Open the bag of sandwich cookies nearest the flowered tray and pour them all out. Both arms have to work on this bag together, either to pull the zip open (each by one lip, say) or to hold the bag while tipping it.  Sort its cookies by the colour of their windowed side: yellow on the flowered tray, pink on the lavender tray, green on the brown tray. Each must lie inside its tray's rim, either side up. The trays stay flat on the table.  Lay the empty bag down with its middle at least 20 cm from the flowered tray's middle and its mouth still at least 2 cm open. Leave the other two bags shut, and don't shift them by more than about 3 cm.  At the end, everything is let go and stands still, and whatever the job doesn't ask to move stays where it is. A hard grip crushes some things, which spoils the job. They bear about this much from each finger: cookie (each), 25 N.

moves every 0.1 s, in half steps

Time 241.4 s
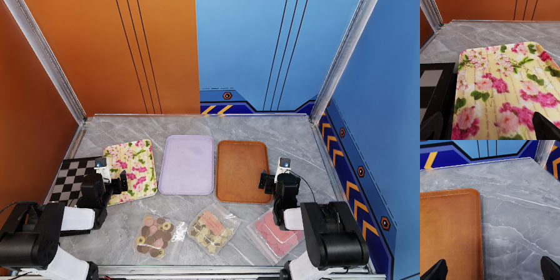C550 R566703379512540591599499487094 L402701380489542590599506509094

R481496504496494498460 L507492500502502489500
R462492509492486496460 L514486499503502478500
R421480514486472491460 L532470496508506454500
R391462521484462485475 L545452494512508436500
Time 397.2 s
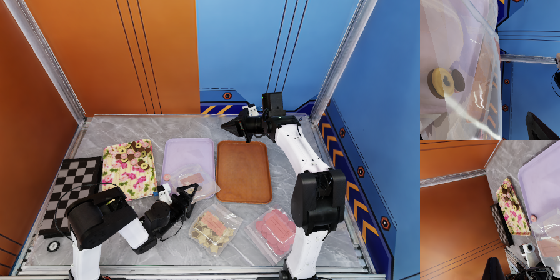C550 R510656397414539533533592478000 L485702359561517577512401513080

L496502508497490500492
L498504504497492500492
L500506500496496501484
L500508500496498501484
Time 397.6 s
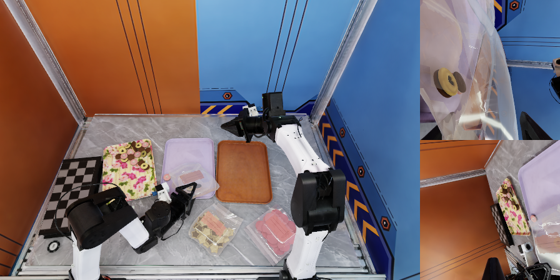C550 R510656397414539533533592478000 L484702361558516580511401512064

L502508499496500501484
L503508498496500501484
L502508496496500501484
L500506497496500501484
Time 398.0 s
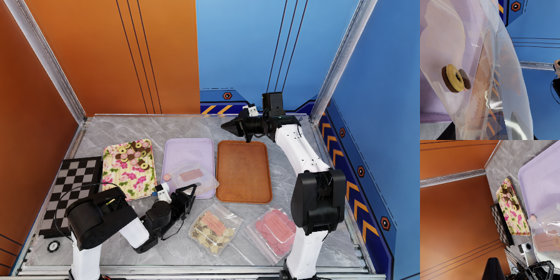C550 R510656397414539533533592478000 L484702361557517580511402513048

L502504496497500500484
L503500498500502500484
L502498499500502500492
L502498499500500500492
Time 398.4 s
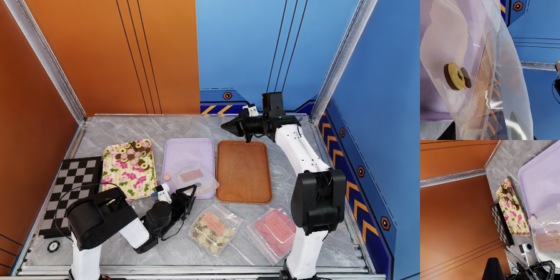C550 R510656397414539533533592478000 L484703361557518580511402514047

L502498499500500500492
hold
hold
hold
L500496500
hold
L500496500
L500496500
L500496500
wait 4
L494490502498504494490
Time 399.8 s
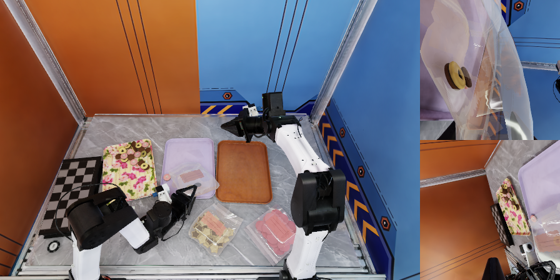C550 R510656397414539533533592478000 L484703360557519580511402515047

L491484504496508491490
L480468510484518482490
L469460515475526476490
L466462518464532475490
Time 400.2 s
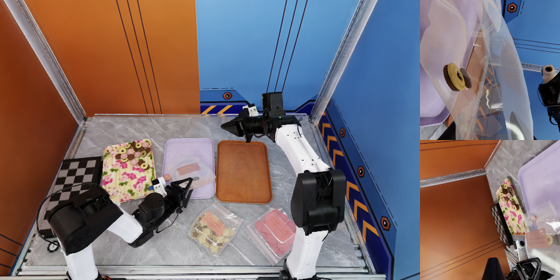C550 R510656397414539533533592478000 L480694365561515578501402518047

L476474515454540479490
L488488514444546482490
L496488518440548483490
L499490518435548486490
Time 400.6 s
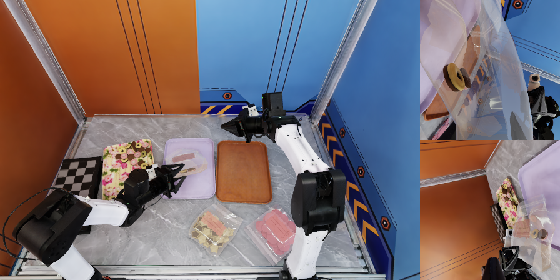C550 R510656397414539533533592478000 L475686373573521565493407537047

L501496514431546491490
L502500513429544495490
L501504512428540496490
L503514510424534499490
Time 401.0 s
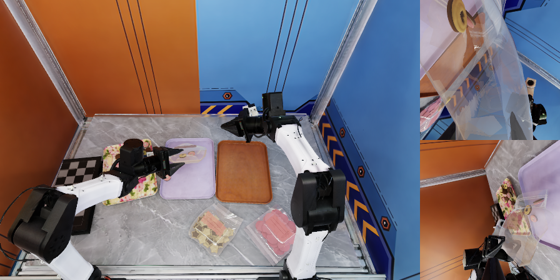C550 R510656397414539533533592478000 L474677382583530547496419559047

L502532509420528500490
L499544496427522502490
L498544487438518501490
L496542478456512501490
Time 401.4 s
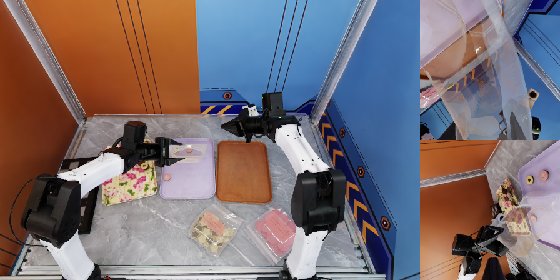C550 R510656397414539533533592478000 L474677386586541531502437578047

L497536480470510500490
L497532482479508498490
L498524491484506499490
L499520496488506497490
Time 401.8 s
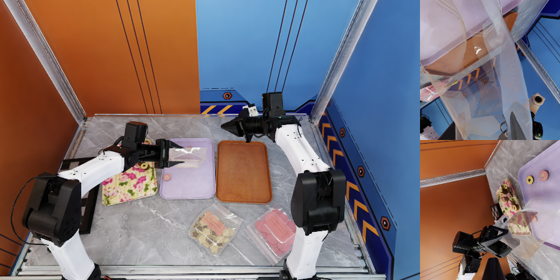C550 R510656397414539533533592478000 L474679383586544526504443582047

L499518498490504497490
L498516497493504498490
L499510496
L500502497
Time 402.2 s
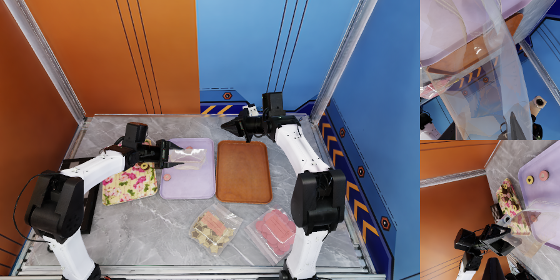C550 R510656397414539533533592478000 L474681383587544523505446584047

hold
hold
hold
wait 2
L492500483511504502490
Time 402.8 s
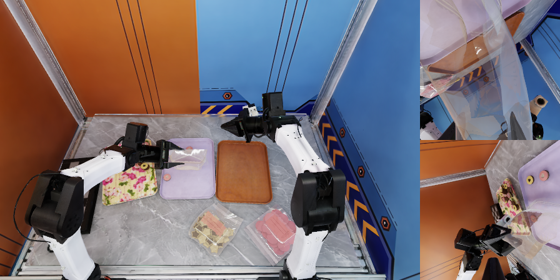C550 R510656397414539533533592478000 L474681383587544523505446584047

L487498465521508502490
L469494421547520503490
L458476387570528500490
L445466369586538496490
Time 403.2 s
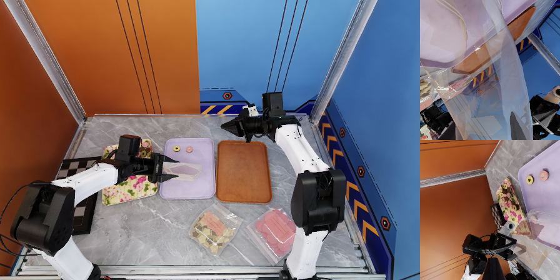C550 R510656397414539533533592478000 L468685370588543521513435575047

L439466371594542492490
L430490375590546490490
L423512370583550491490
L418526359579554489490
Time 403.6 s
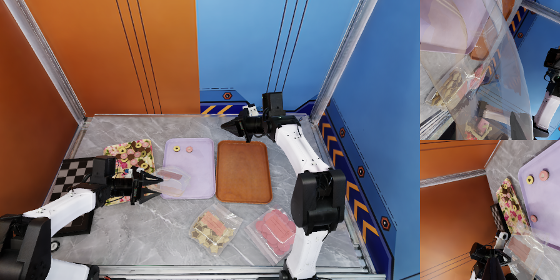C550 R510656397414539533533592478000 L455685353593532519522411541047

L415534342576558488490
L419542334568558487490
L416552323562560483490
L415554329558556481490
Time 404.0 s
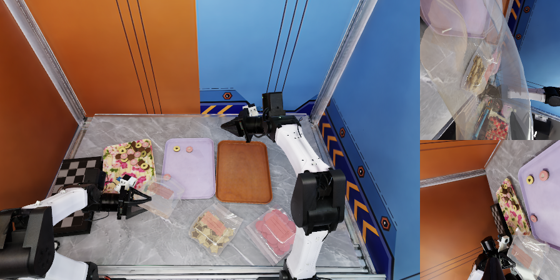C550 R510656397414539533533592478000 L446693341595530509528406519047

L416550330558556477490
L429542344551552475490
L441538354547548475490
L459522374539544476490
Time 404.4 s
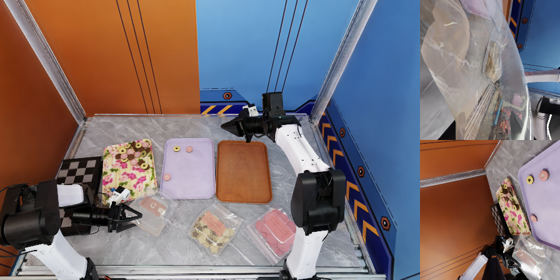C550 R510656397414539533533592478000 L438702332596529503529404501046

L474508395532538476490
L490500406512528476490
L500500500500500500490
L500500500500500500490
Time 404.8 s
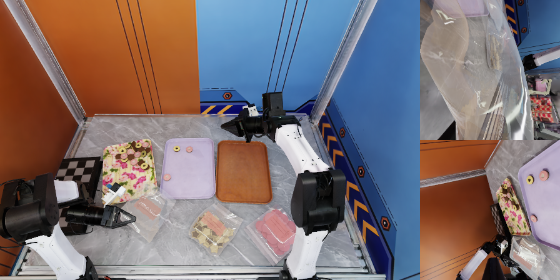C550 R510656397414539533533592478000 L434701332595530500529408474046

L501490502489494498490
L503492498493496498490
L504490495493498498490
L505490494490498497490
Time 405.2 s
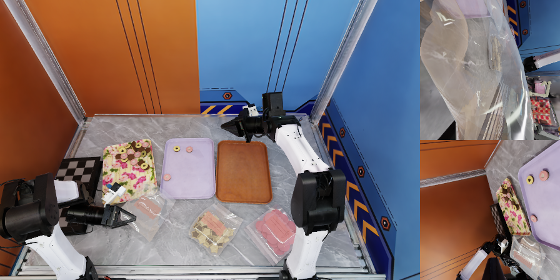C550 R510656397414539533533592478000 L434702333595531501530408475046

L505490494490498497490
L504490492490498497490
L504490492492498496490
L504490492493498498490
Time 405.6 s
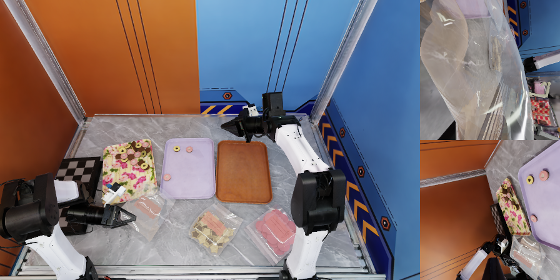C550 R510656397414539533533592478000 L434702333595531501530408476046

L504490492493498498490
L504490492493498498490
L504492492
L504496492
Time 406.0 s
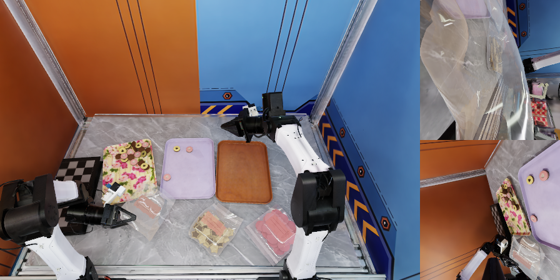C550 R510656397414539533533592478000 L434700333595530501530407478046

L504498495
hold
hold
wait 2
L502496496
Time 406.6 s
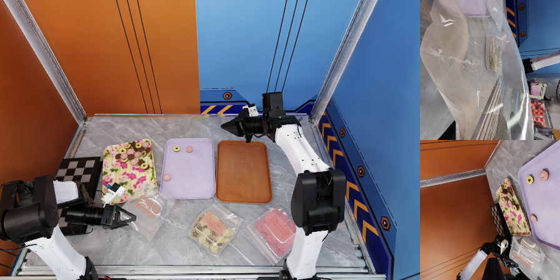C550 R510656397414539533533592478000 L435700332595530501529407480046

L505492494497498500490
L514480485490494500490
L522468479484490499490
L526472468484490499490
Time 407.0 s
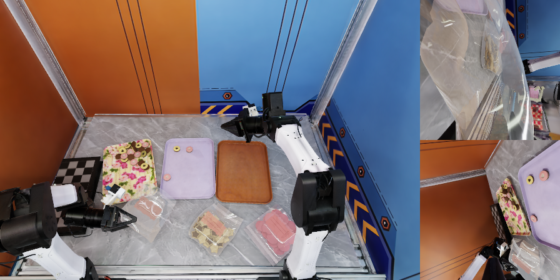C550 R510656397414539533533592478000 L437696329595530503530406484046

L525480464484490499490
L516496478487492500490
L513504480492492499490
L509508486494494499490
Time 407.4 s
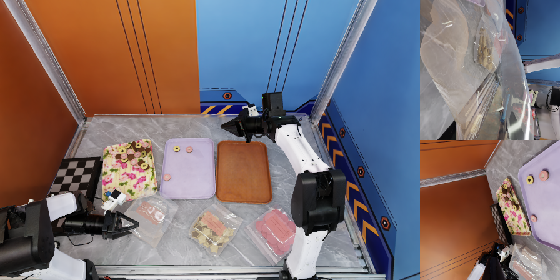C550 R510656397414539533533592478000 L440694323595530504530405493046

L511508482
L509506488501496502490
L507508492
L506512495503498500490
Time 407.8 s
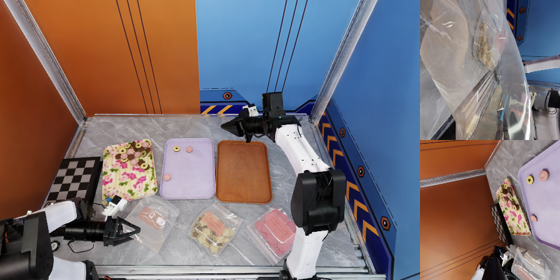C550 R510656397414539533533592478000 L442695319595530505530405496046

L505514496
L505514496503498500490
L502514503
L502514506506500501490
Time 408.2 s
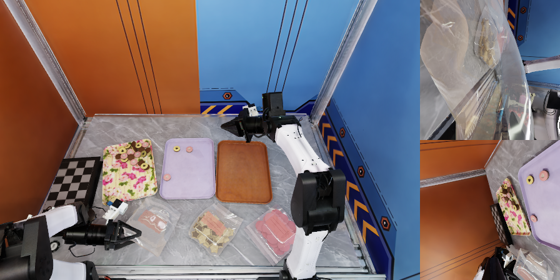C550 R510656397414539533533592478000 L442696317595530506530405498046

L500510510506500501490
L500510510
L499508508
L499508508
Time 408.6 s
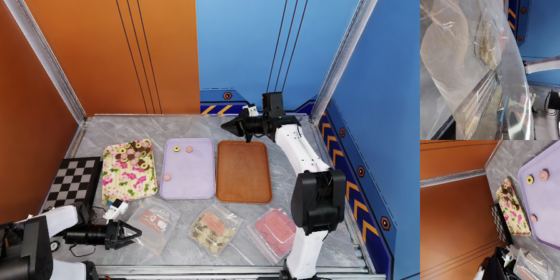C550 R510656397414539533533592478000 L442697317595530506530405497046

L500506507
L500506507
L499506506
L498504504
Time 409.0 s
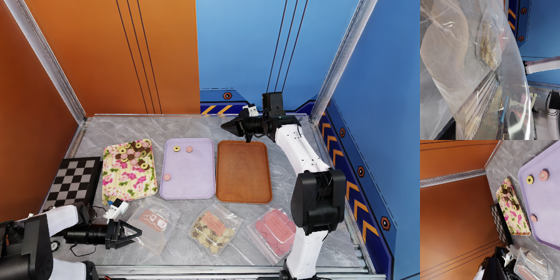C550 R510656397414539533533592478000 L442697318595530506530405496046

hold
hold
hold
hold
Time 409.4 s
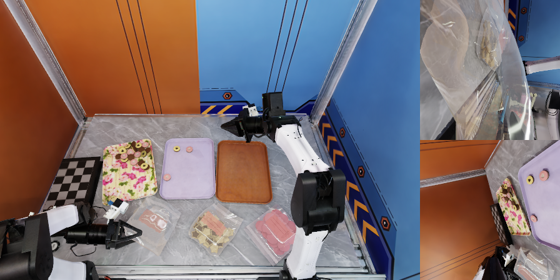C550 R510656397414539533533592478000 L442698318595530506530405496046

hold
hold
hold
hold
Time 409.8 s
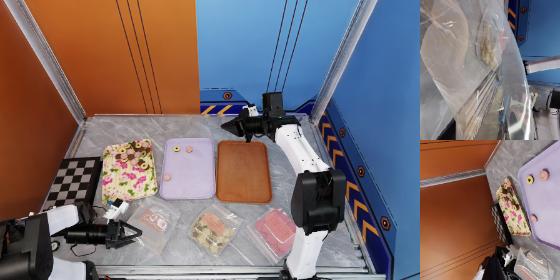C550 R510656397414539533533592478000 L442698318595530506530405495046

L500502500500500500517
L500506500500500500517
L500512500500500503537
L500516500501500504525
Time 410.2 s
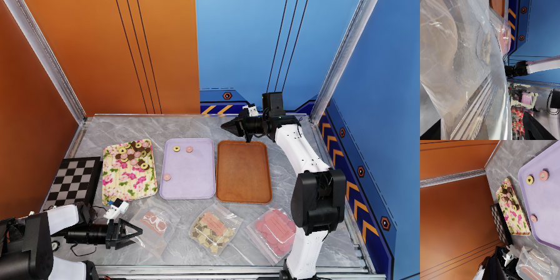C550 R510656397414539533533592478000 L442698318595530506531405495079

L496516498499500506513
L489512496496500508500
L471512494496500515500
L457514492496502521500
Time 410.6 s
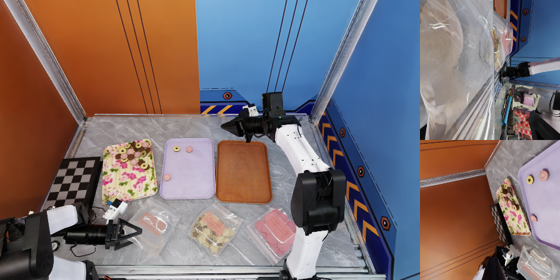C550 R510656397414539533533592478000 L440699319594532509533406495086

L446512488495504526500
L447510482495510526500
L462508476491512522500
L468504474492512519500
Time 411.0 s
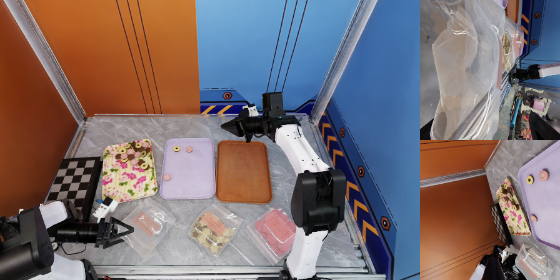C550 R510656397414539533533592478000 L433700320590542510542410494086

L473502473490510517500
L472500479491508514500
L476500481492508513500
L478498481492508513500
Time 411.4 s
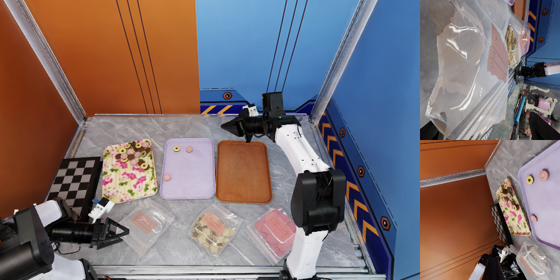C550 R510656397414539533533592478000 L429700319588546508547412494086

L482498483493508510500
L482498483493506510500
L481498484493506510500
L484498485492506509500
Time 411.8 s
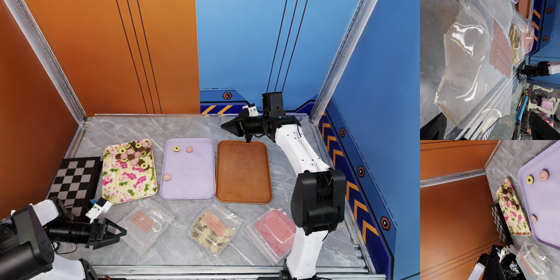C550 R510656397414539533533592478000 L426700318587549508550413495086

L489498486493506508500
L494498485492506506500
L495498486492504503500
L496498488492504503500
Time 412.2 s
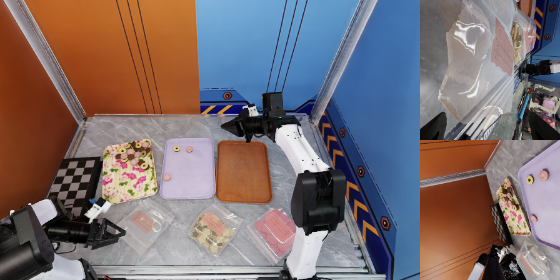C550 R510656397414539533533592478000 L426700318586551506551414494086

L496498488494504505500
L497498490495502504500
L500498493
hold
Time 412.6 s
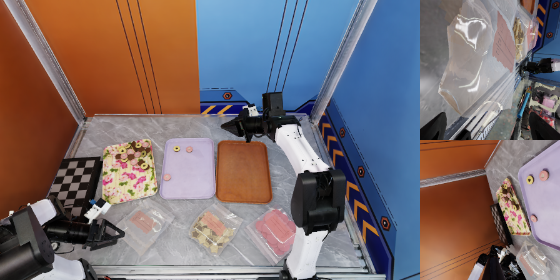C550 R510656397414539533533592478000 L425700317585552504552415495086

hold
hold
hold
hold
L496488508499500506500
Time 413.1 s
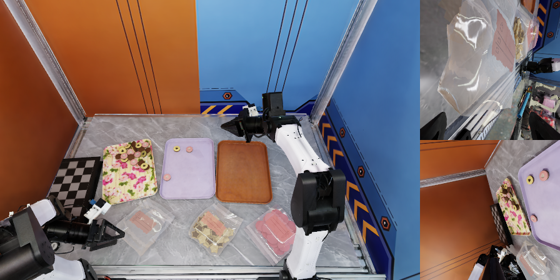C550 R510656397414539533533592478000 L425699317585552504552415496086

L492476513498500511500
L483448530497500530500
L477428542495502544500
L463442567494502552492
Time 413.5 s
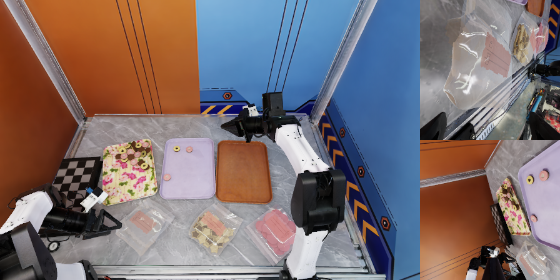C550 R510656397414539533533592478000 L422690323575566505566426490084

L453470585491500554492
L444512609491498554484
L436538632499498558484
L437544654510498557484
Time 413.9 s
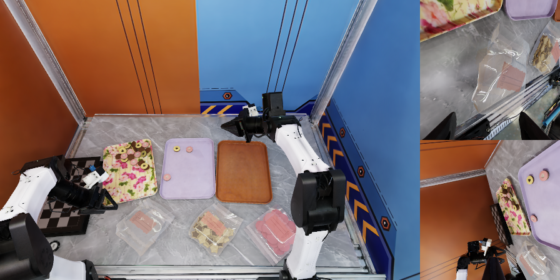C550 R510656397414539533533592478000 L415688339556583500583445490063

L441542666520496557484
L450536681529494556484
L458532695535490554488
L470526701540488550494
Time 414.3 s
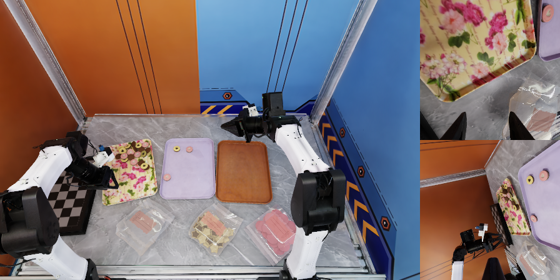C550 R510656397414539533533592478000 L410693362533594507594468486044

L477520704542486546500
L493514705547482543500
L502508708550480540500
L504504674545482531500
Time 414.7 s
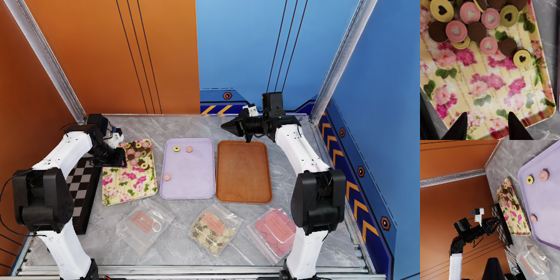C550 R510656397414539533533592478000 L412696388513596523599490486043

L502498640539484523500
L494496592528486514500
L492494563522490509500
L493498548518492507500
